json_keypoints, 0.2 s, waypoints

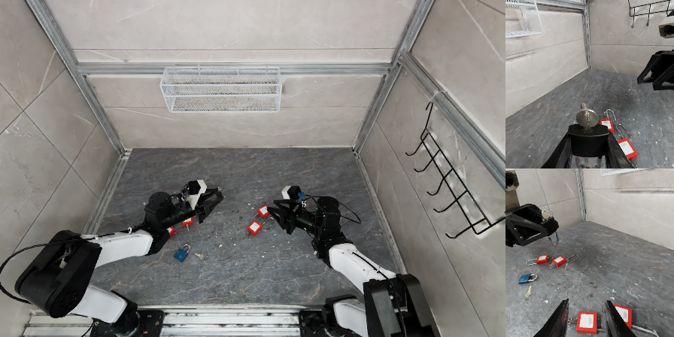R 303 -133 192, 55 81 -19, 81 -58 -13, 32. L 333 53 210, 54 -84 -7, -84 -54 -7, 32. Camera -120 -65 880, 65 0 -76, 0 -100 0
{"right": {"points": [236.9, -230.9, 214.2, 281.9, -118.3, 194.8, 324.2, -148.5, 188.2]}, "left": {"points": [268.0, 153.4, 218.8, 311.3, 39.0, 208.2, 355.0, 67.1, 211.9]}}

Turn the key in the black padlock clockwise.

{"right": {"points": [230.5, -231.3, 232.5, 271.7, -116.2, 219.7, 316.5, -144.7, 217.7]}, "left": {"points": [266.6, 154.6, 203.9, 318.9, 53.8, 164.0, 335.9, 64.4, 164.6]}}
